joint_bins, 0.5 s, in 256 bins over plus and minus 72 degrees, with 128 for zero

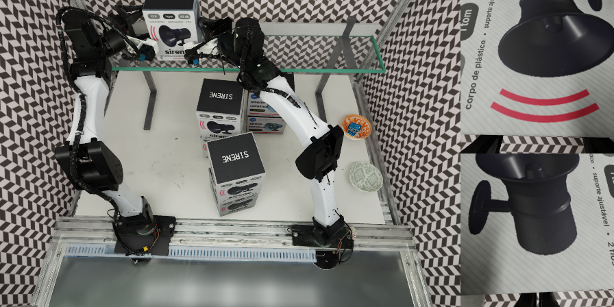R joints 40 122 130 -3 -6 -94, 477 121 446, 69 72 7, -11 1 99, 0. L joints 13 93 95 -3 54 90, 470 274 444, 75 -66 -1, -1 0 -100, 77. Camera -172 3 919, 46 3 -89, 6 -100 0

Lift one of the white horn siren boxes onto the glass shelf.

125 136 134 129 132 127 0 130 137 126 140 127 127 206
